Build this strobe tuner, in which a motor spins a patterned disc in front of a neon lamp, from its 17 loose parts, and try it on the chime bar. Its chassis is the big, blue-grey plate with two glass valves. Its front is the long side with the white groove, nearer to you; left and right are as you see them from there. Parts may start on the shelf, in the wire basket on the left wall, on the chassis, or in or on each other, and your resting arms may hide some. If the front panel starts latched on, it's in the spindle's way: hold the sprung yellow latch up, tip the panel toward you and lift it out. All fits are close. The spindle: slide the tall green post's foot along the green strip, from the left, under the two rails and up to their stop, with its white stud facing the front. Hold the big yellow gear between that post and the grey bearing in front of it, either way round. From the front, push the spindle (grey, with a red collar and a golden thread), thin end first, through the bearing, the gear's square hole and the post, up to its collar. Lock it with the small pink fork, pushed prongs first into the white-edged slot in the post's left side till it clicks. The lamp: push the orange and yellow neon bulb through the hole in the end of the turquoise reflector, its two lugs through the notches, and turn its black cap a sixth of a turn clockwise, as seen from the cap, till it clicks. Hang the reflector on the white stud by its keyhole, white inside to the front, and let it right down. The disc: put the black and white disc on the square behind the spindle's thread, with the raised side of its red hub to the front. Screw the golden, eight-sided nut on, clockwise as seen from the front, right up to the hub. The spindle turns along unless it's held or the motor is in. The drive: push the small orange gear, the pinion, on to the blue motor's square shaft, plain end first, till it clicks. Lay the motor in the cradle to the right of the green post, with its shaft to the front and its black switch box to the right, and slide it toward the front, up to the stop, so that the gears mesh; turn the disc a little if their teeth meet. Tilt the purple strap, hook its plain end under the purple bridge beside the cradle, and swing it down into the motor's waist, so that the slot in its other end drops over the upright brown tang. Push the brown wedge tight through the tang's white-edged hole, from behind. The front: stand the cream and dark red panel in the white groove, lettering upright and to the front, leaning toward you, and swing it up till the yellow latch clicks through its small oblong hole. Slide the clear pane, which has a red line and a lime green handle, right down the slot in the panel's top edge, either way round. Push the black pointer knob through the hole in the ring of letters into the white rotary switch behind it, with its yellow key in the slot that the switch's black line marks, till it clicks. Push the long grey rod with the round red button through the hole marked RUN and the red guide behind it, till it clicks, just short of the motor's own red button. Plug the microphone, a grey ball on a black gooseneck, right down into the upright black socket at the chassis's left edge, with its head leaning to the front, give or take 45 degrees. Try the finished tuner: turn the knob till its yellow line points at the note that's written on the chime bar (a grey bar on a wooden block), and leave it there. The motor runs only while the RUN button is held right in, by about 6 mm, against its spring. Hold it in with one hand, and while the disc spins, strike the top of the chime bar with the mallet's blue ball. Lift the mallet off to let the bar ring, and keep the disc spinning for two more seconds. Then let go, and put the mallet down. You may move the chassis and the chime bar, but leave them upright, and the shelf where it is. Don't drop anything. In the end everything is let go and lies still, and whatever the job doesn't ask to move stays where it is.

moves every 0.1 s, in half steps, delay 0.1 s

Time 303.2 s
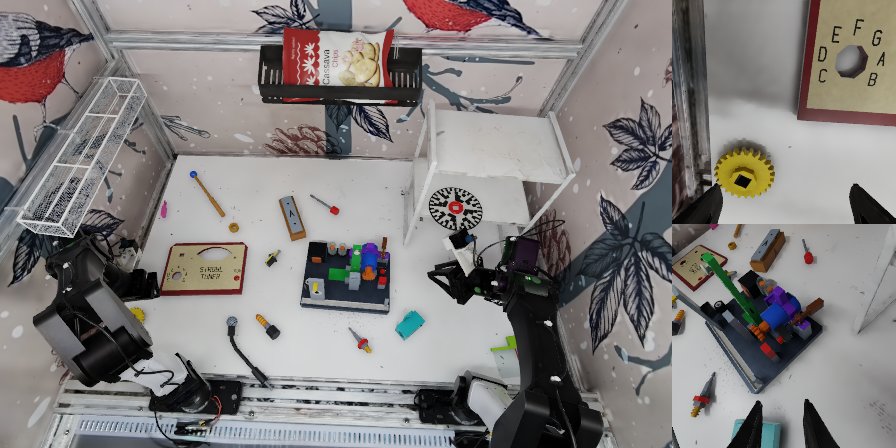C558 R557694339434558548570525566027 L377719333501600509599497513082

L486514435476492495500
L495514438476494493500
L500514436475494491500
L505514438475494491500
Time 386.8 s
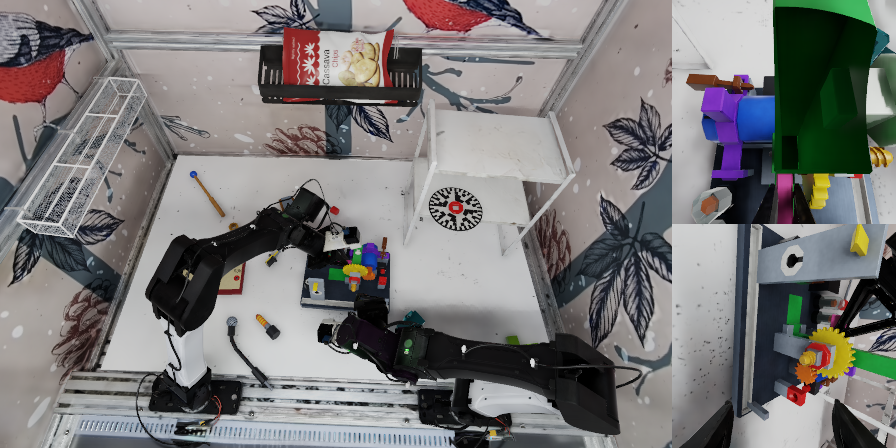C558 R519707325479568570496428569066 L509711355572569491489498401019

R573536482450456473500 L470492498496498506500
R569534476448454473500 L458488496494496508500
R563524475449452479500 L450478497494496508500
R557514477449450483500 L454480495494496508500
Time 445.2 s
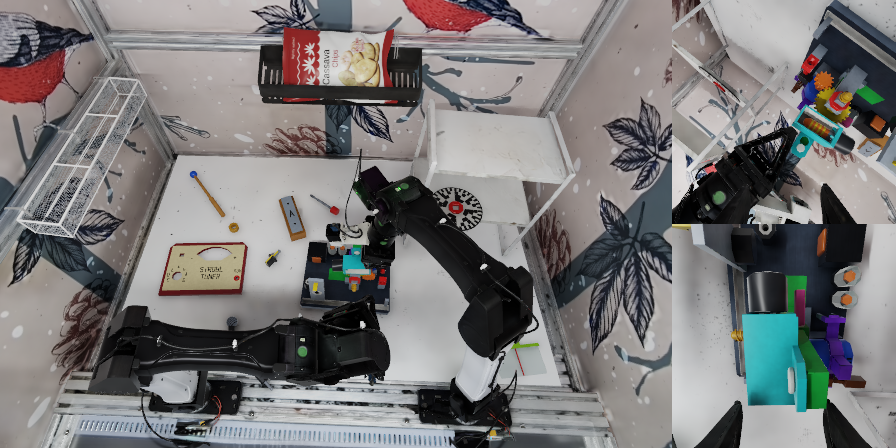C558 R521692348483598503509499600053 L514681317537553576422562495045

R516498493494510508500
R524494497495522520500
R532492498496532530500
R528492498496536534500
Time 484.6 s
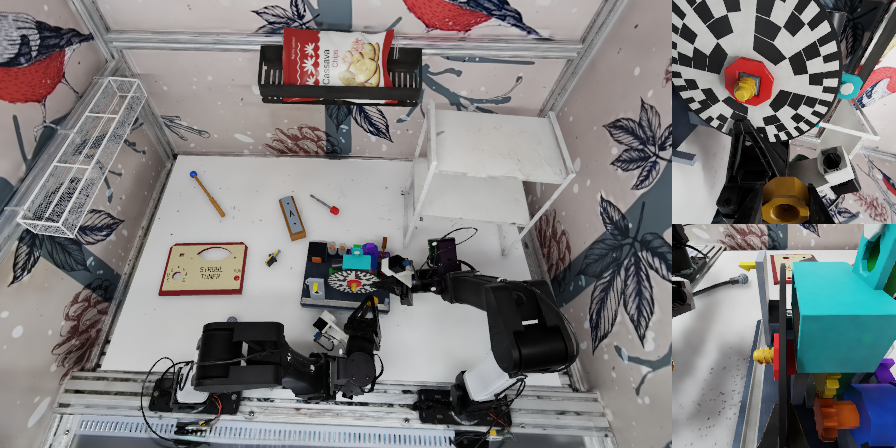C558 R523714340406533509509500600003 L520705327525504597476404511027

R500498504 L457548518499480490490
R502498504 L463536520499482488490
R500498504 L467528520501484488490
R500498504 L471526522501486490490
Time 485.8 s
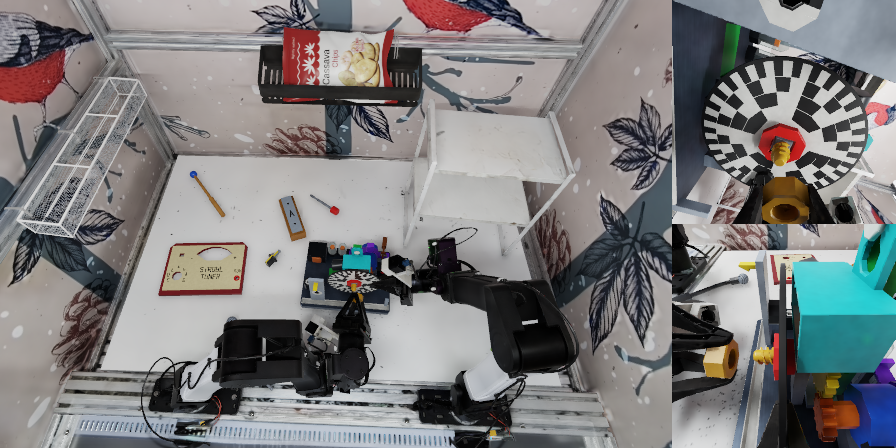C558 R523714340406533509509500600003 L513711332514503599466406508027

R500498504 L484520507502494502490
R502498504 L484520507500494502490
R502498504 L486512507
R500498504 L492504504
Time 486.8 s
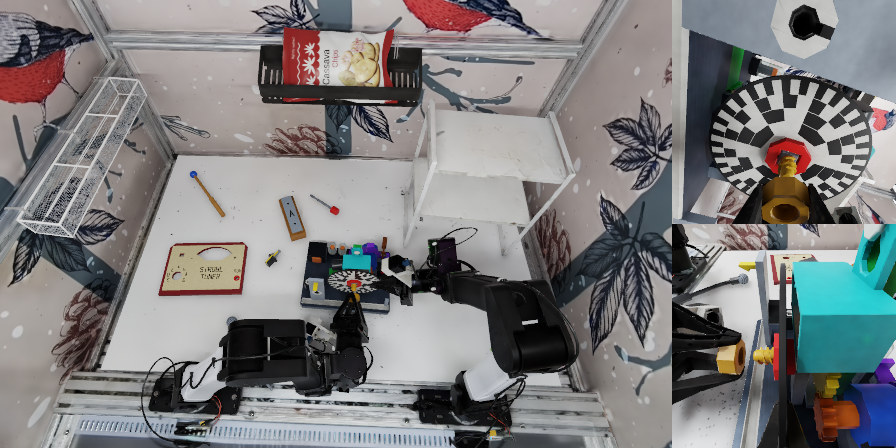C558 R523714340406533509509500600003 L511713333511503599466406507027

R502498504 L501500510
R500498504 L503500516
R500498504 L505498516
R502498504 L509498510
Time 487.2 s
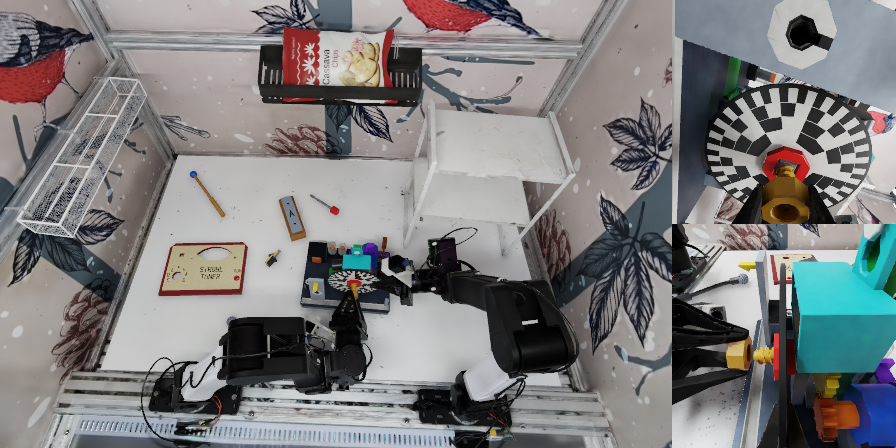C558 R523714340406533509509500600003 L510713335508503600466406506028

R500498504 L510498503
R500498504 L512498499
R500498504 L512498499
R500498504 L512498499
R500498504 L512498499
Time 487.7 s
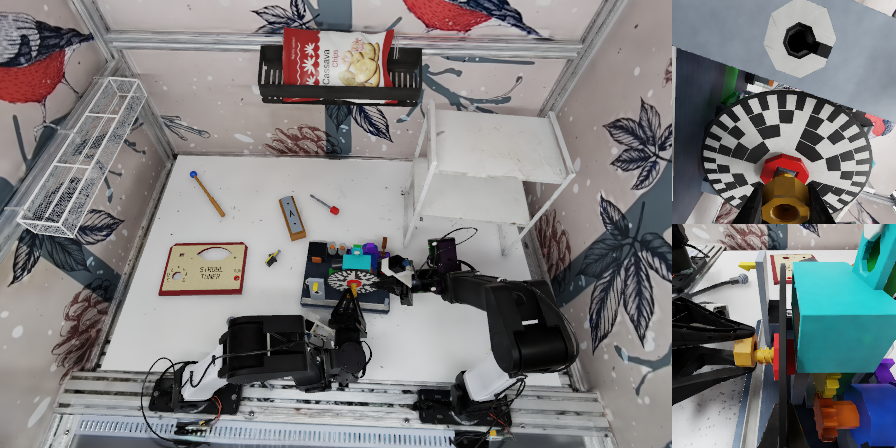C558 R523714340406533509510500600003 L510713335508503600466406506028

R500498504 L512498499
R500498504 L508498500
R500498504 L506498502
R500498504
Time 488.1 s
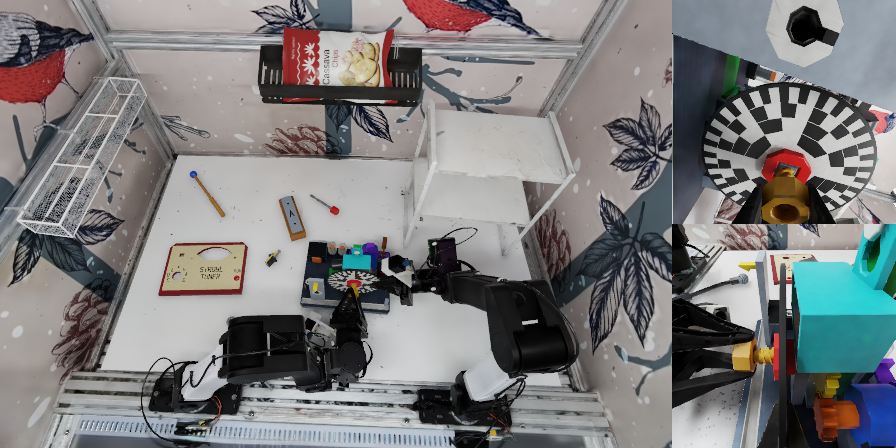C558 R523714340406533509510500600003 L511713335511503599466406507028

R500498504
R500498504
R500498504
R500498504 L498500502
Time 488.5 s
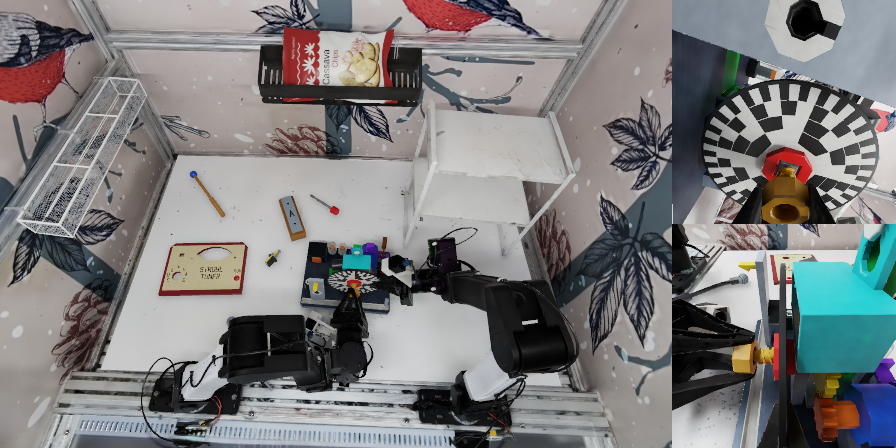C558 R523714340406533509510500600003 L512713335511503599467406507028

R500498504 L500500506
R500498504 L500500508
R500498504 L501500510
R500498504 L500500508
R500498504 L501500510
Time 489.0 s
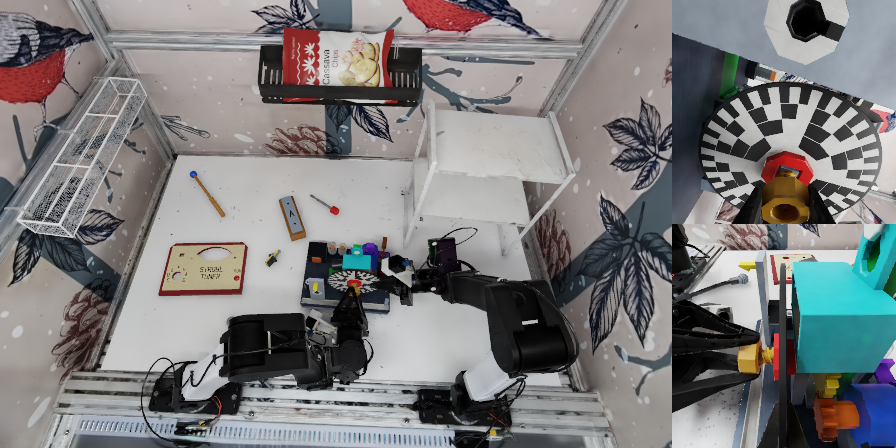C558 R523714340406533509510500600003 L512713337511503599467406507028

R500498504 L501500512
R502498504 L501500512
R500498504 L500500506503502516500
L500500506506504532500
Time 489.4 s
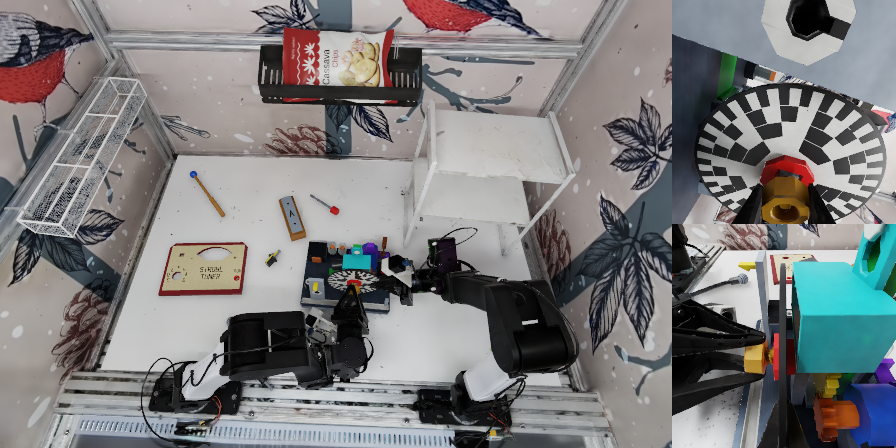C558 R523714341406533509510500600003 L512713338511503599467406507028

L500500506506504544500
L500500506507504552500
L500500506507504556500
L500500506505504558500
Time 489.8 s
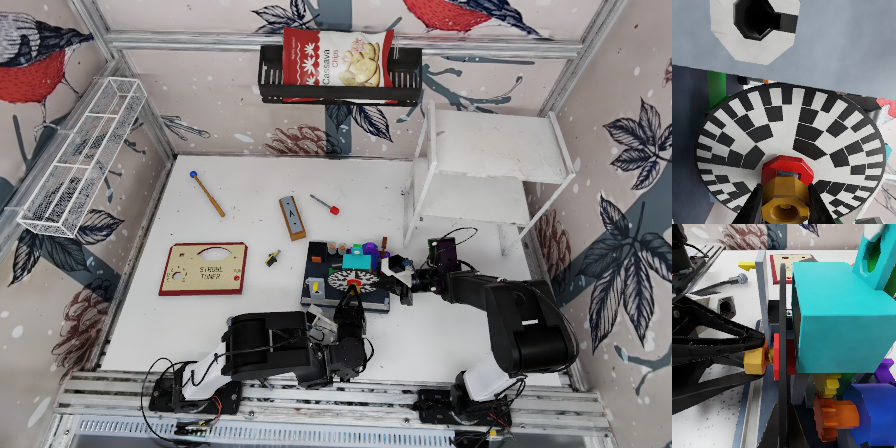C558 R523714341406533509510499600003 L512713338511503599489401504028

L500498506505504558500
L500498506505504558500
L500498506505504562500
L500498506506504564500
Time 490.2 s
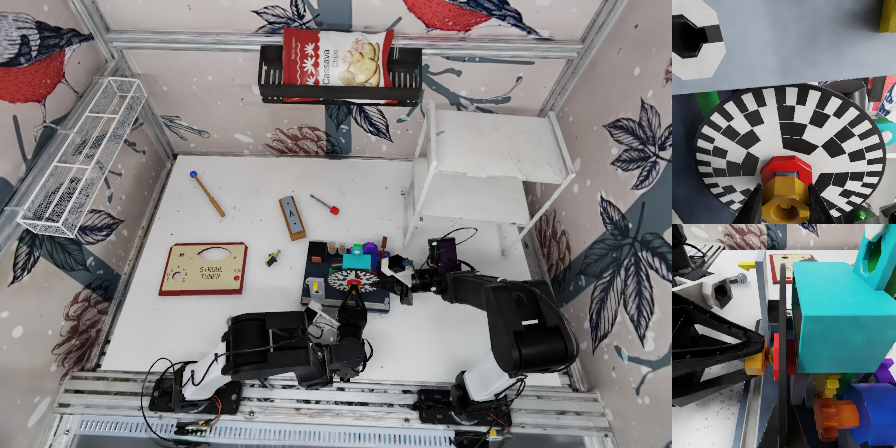C558 R523714341406534510510499600003 L512713338511502599514401501028

L500498506506504564500
L500500506506504566500
L502498506506502566500
L502498506506502566500
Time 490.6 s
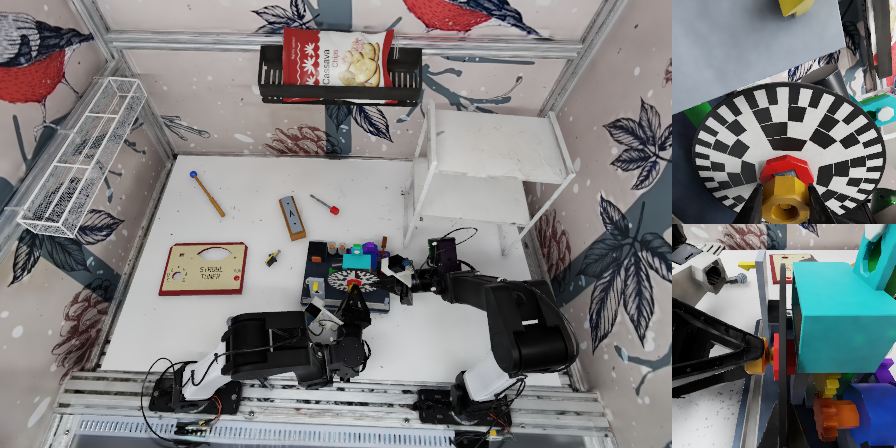C558 R523714341406534510510499600003 L512713338511502599540409498028

L500498506506502566500
L500498506506502566500
L502498506506502566500
L502498506506502566500
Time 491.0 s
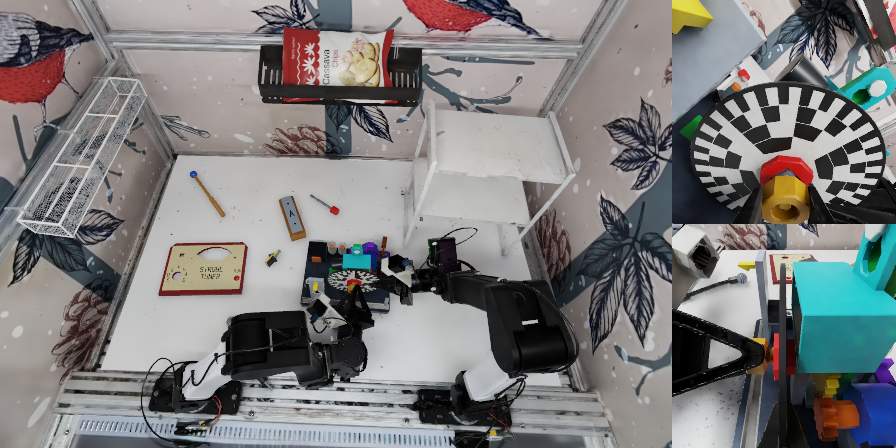C558 R523714341406534510510499600003 L512713338511502599561421495028

L502498504504502566500
L502498504504502566500
L502500504504504566500
L500498504506504566500
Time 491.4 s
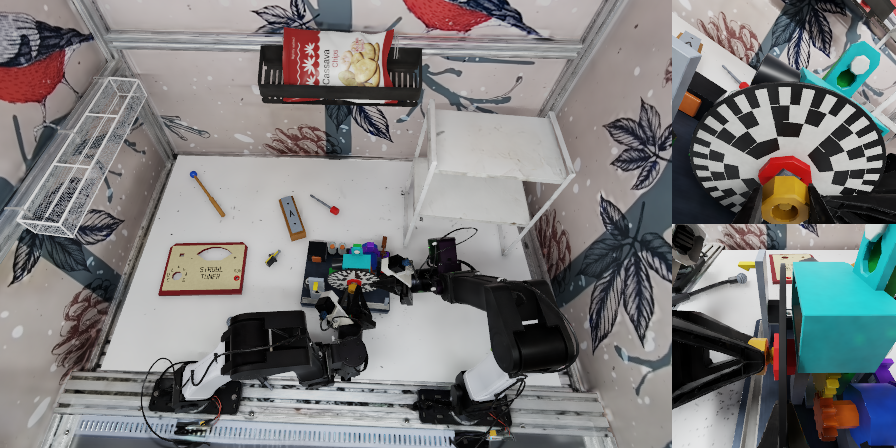C558 R523714341406534510510499600003 L512713338510503599583444493028

L502498504506504566500
L502498504506504566500
L502500504506504566500
L502500504506504564500
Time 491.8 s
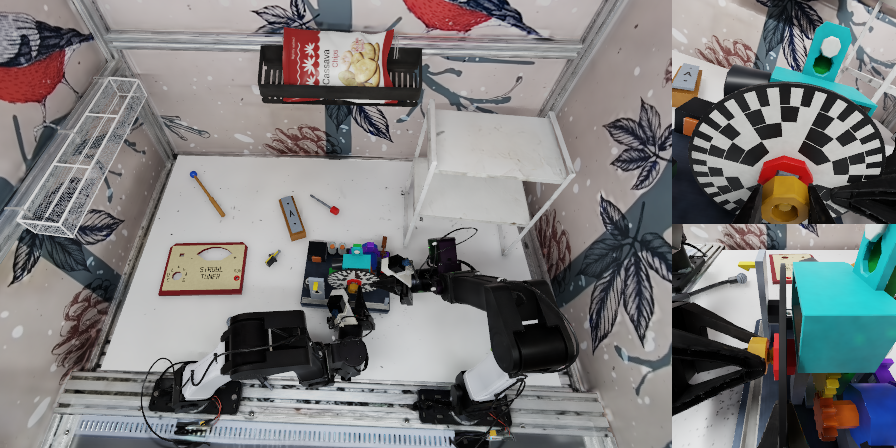C558 R523714341406534510510499600003 L512713338510503599595470491028

L502500504504502564500
L502500504504502564500
L502500504506502564500
L502500504506504566500
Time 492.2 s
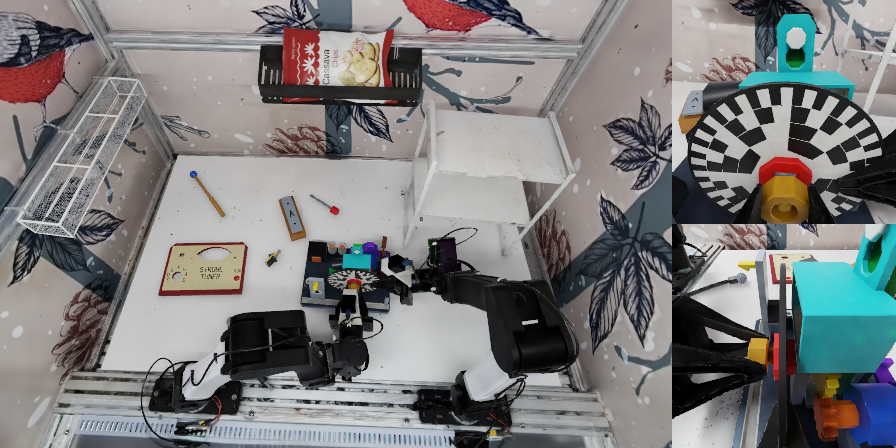C558 R523714341406534510510499600003 L512713338509503600599494491028

L502498504506504566500
L502500504506504564500
L502500504505502562500
L502500504505502562500
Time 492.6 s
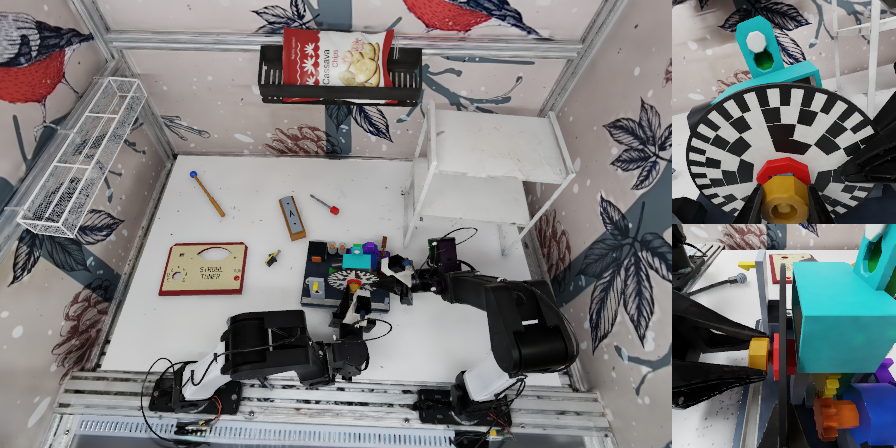C558 R523714341406534510510499600003 L512713339510503600596527490028

L502500504505502560500
L502500504505502560500
L502500504505502560500
L502500502505502558500
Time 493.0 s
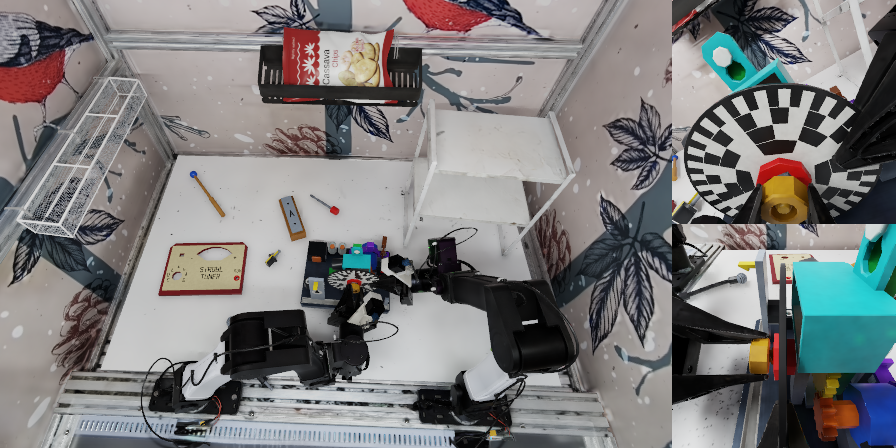C558 R523714341406534510510499600003 L512713339510503599584554490028

L502500502505502558500
L502500502505502558500
L502500502505502558500
L502500502505502558500
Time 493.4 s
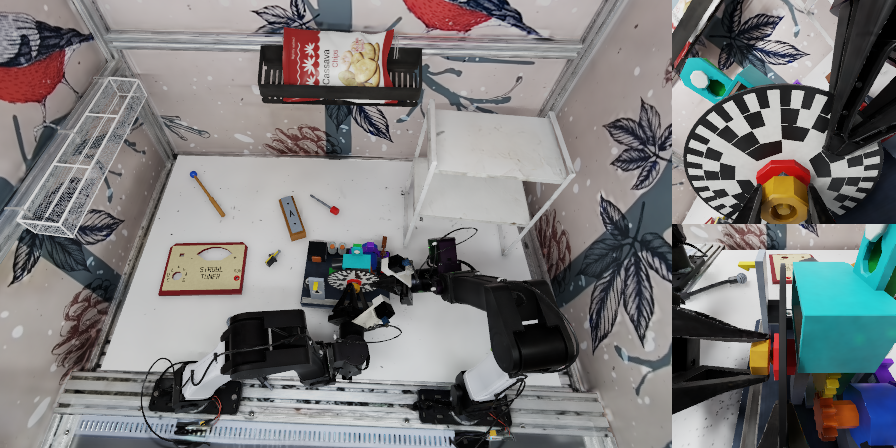C558 R523714341406534510510499600003 L512713339510503599566575491028

L502500502505502558500
L502500502505502558500
L502500502507502558500
L502500502507502556500
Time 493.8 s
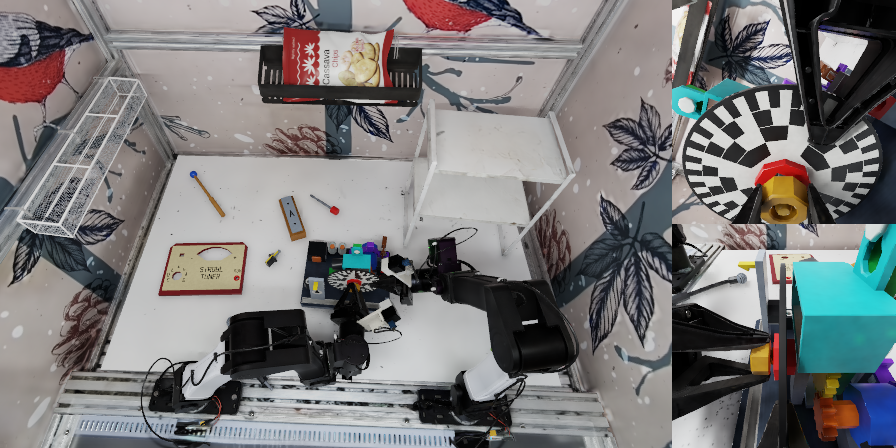C558 R523714341406534510510499600003 L512713339510503599541591493028

L502500502504500540500
L500500502503500522500
L500500502501500510500
hold
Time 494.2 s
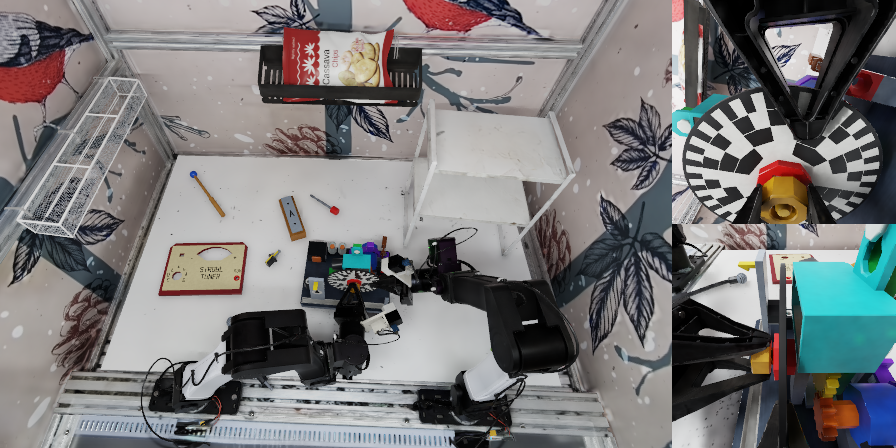C558 R523714341406534510510499600003 L512713339510503599525597495028

hold
hold
L500500496500502498515
L500500492500504498515
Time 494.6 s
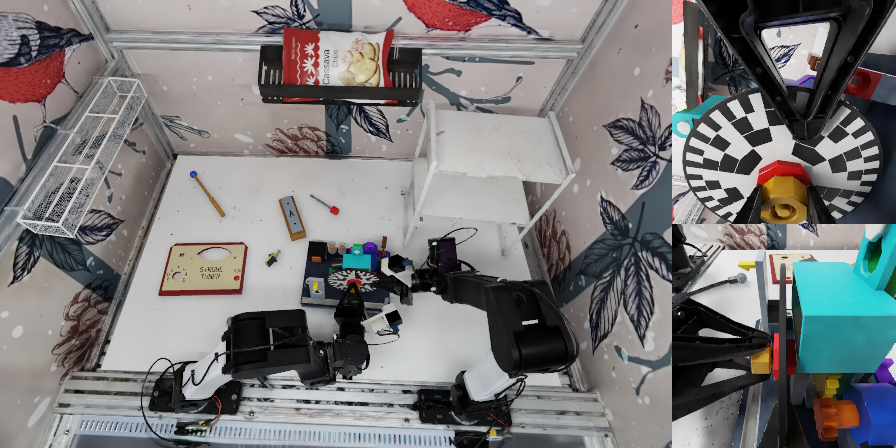C558 R523714341406534510510499600003 L512713339510503599524597495033

L498500492500504498510
L498500494
L496500494495502454500
L496498494489500408500
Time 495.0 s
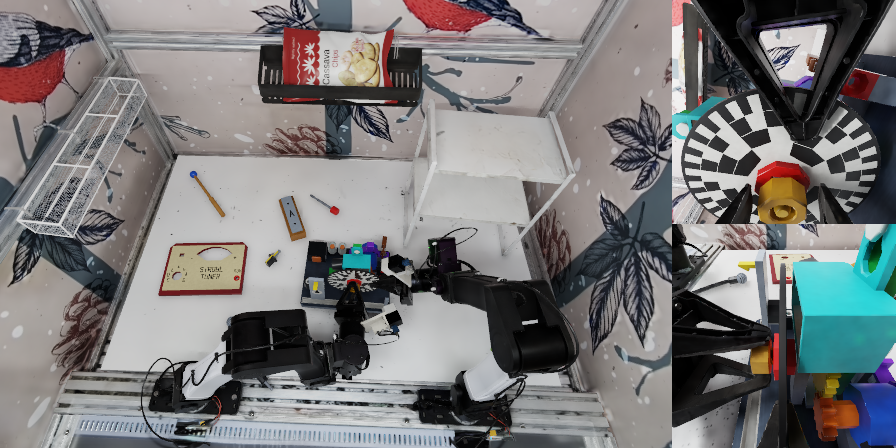C558 R523714341406534510510499600003 L513713339511503599527596494042

L496498494485498371500
L496498494484498351500
L496498494483496341500
L496496494481496335500
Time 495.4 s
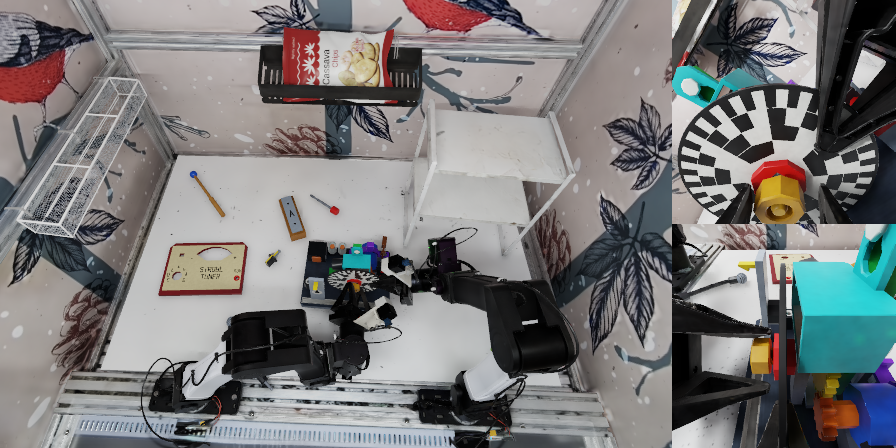C558 R523714341406534510510499600003 L513714339511503599577563490042

L496496494481496333500
L496496494481496333500
L496496494481496333500
L496496494481496333500
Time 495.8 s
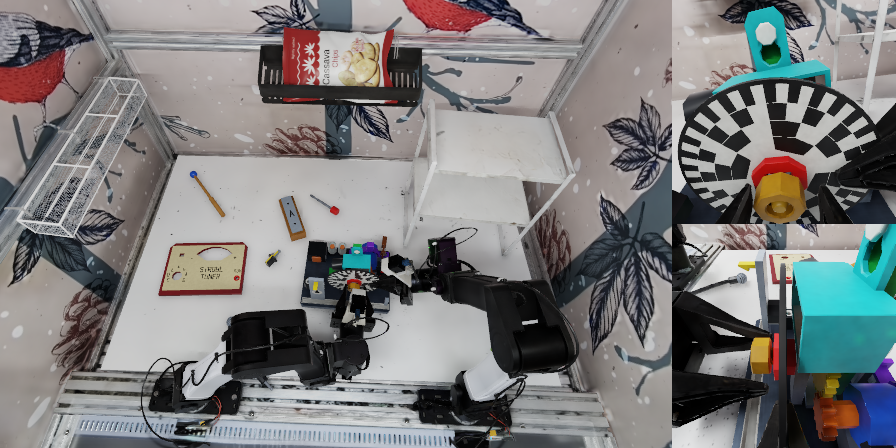C558 R523714341406534510510499600003 L513714339511503599599488490042

L496496494483496333500
L496496494483496335500
L496494494483496335500
L498496494481498335500
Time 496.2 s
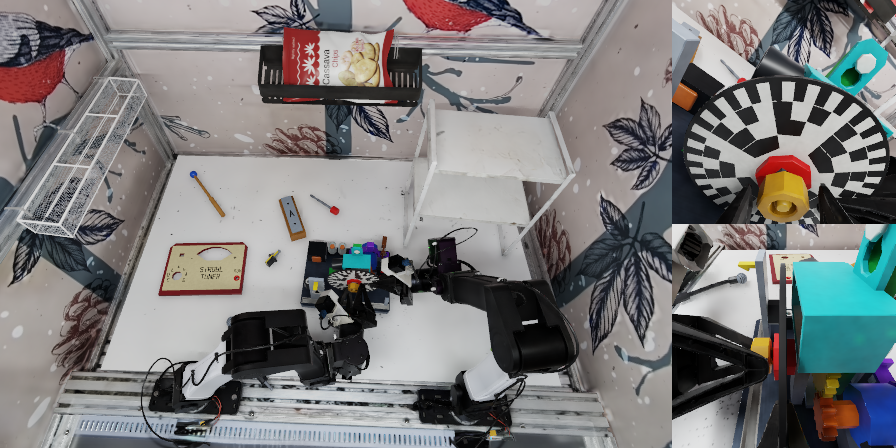C558 R523714341406534510510499600003 L513714339511503599562421496042

L498496494481498335500
L496496494481498335500
L496498494487498381500
L496498494492498424500
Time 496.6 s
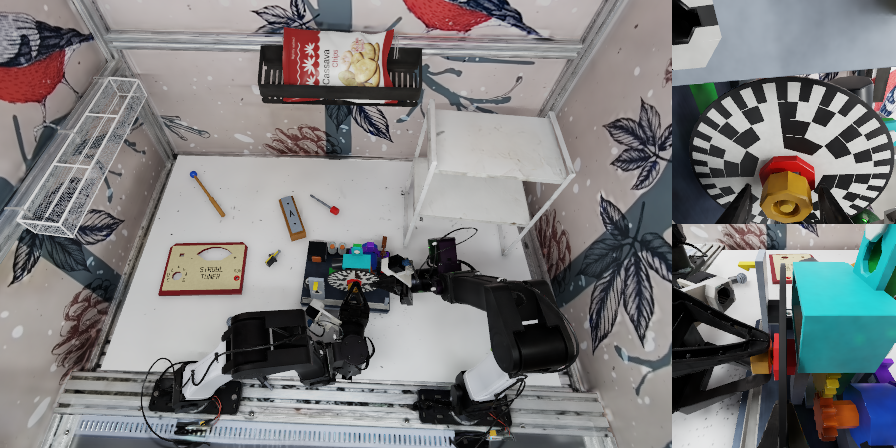C558 R523714341406534510510499600003 L513714339511503599500400503042

L496496494496500460500
L496498494497500478500
L496498494499500488500
L496498494500500494500
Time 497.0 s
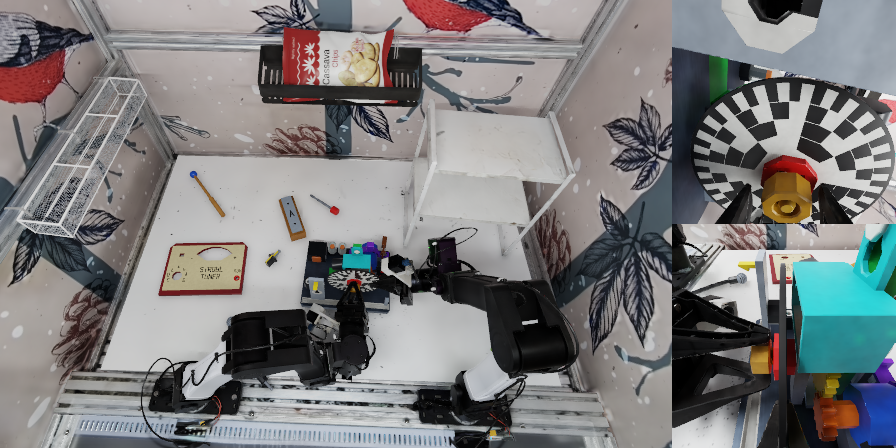C558 R523714341406534510510499600003 L513713339511503599477403505042

L496498494
L498498494
L498496498
L500494498
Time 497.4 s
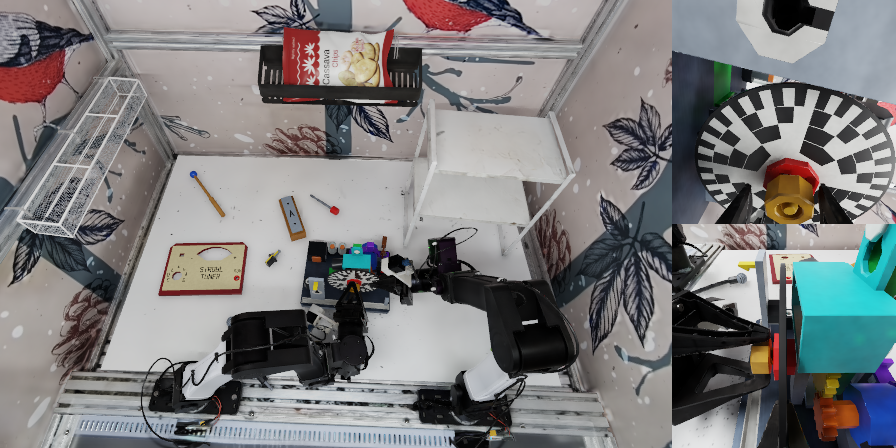C558 R523714341406534510510499600003 L512714339511503599475403506042

L500494498
L500494498
L500496498
L500496500
L500496500
L500496500
L500496500
L500496500
L500494500
L500492500
L500494500
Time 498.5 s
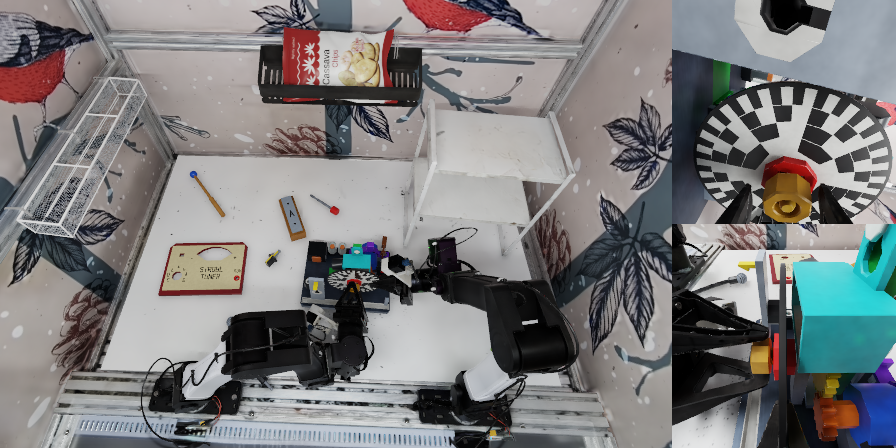C558 R523714341406534510510499600003 L512713339511503599475403506042

hold
L500502500500500502495
L500502500500500502495
L500502500500500502494
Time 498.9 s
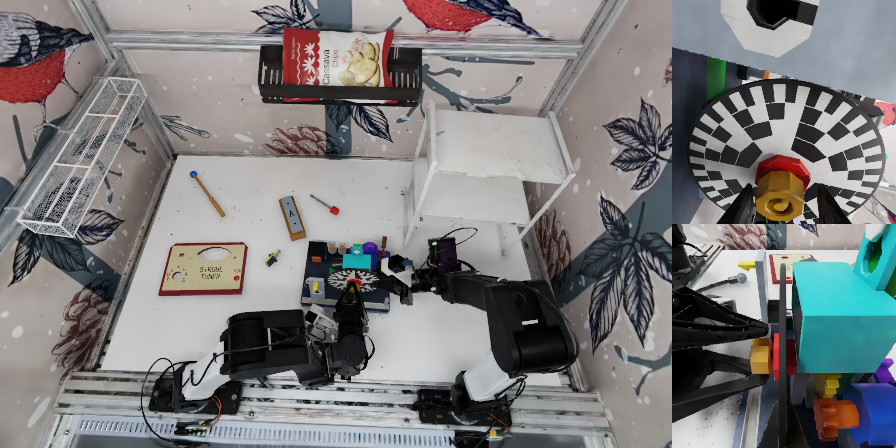C558 R523714341406534510510499600003 L512713339511503599475403505038

L500502500500500500494
L500502500500500500494
L500502500500500500494
L500502502500500500494
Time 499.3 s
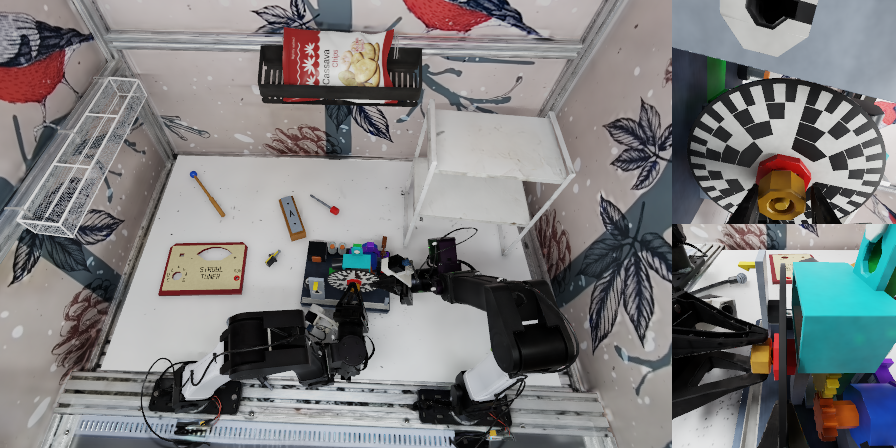C558 R523714341406534510510499600003 L512713338511503599476403506031

L500500502500500498494
L498498502500498496494
L498498502500498496495
L498498500500498496495
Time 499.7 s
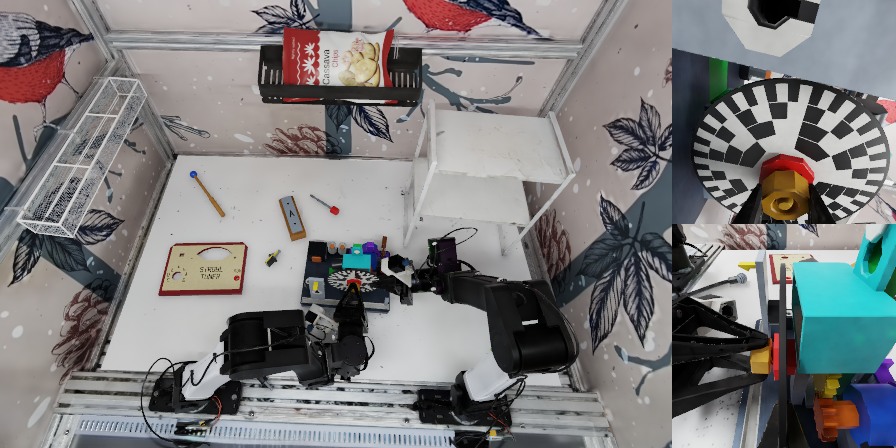C558 R523714341406534510510499600003 L513713338511503599476403506028

L498498504500498496507
L498498508
L498498506504500544500
L500498504511502590500
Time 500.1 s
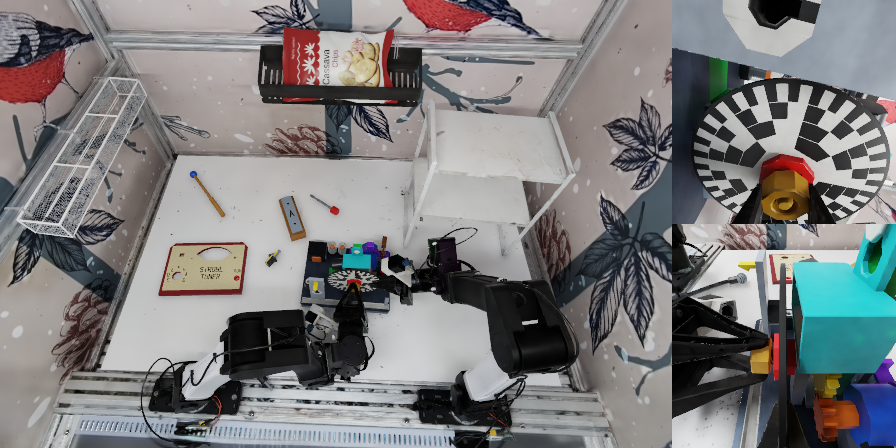C558 R523714341406534510510499600003 L513713338511503599478403506028

L500498504515502629500
L500498504518502651500
L500496504519502659500
L500496504519504663500
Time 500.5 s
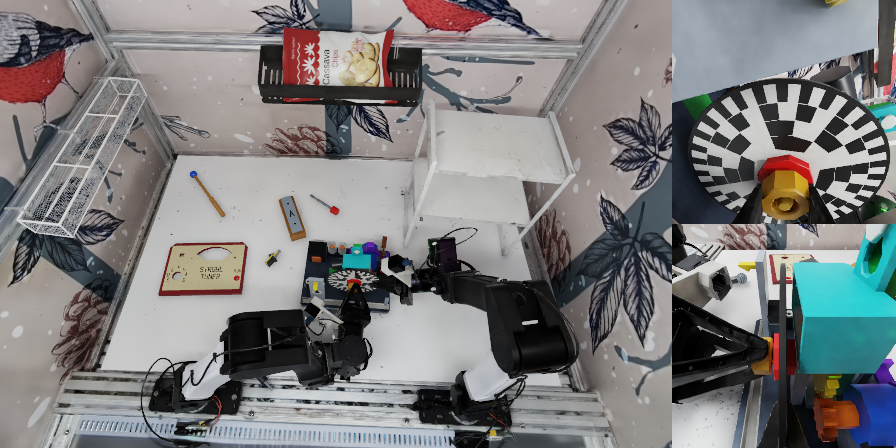C558 R523714341406534510510499600003 L512713339511503599533406499028

L500496504519504665500
L500496502519504667500
L500496502519504669500
L500496502519504669500
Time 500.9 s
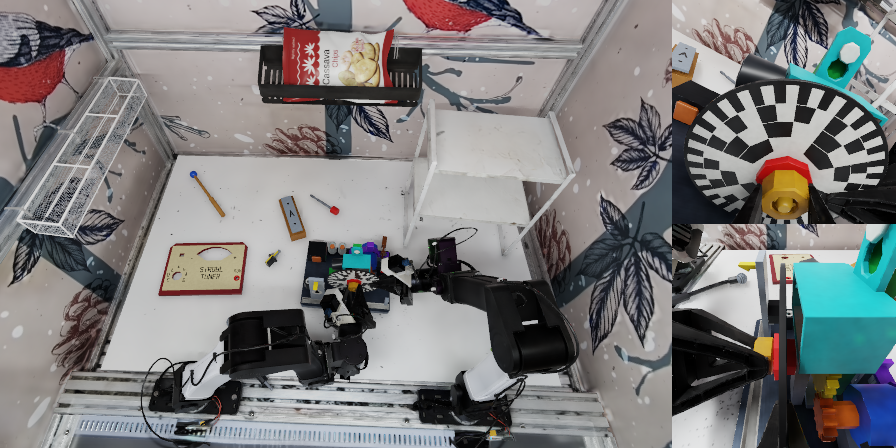C558 R523714341406534510510499600003 L512714339511503599594467491028

L500494500519504669500
L502494500519504669500
L502494500515502623500
L500494502510502578500
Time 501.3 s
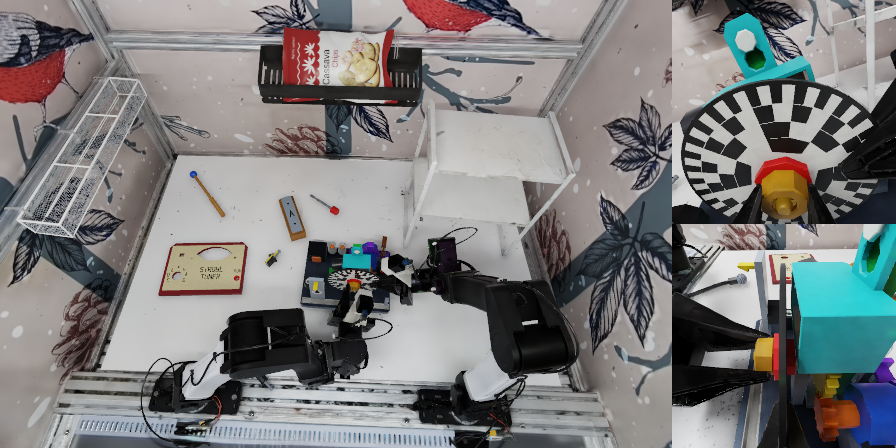C558 R523714341406534510510500599003 L512714339511503599590542489028

L502494502506502542500
L502494500503500524500
L502496500503500516500
L502496500503500512500
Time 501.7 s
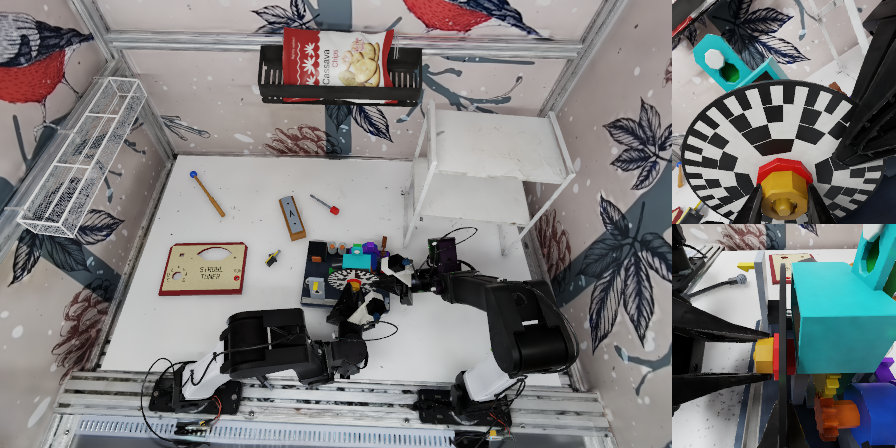C558 R523714341406534510510500599003 L512713339511503599584554489028

L502496500503500510500
L502496500
hold
hold
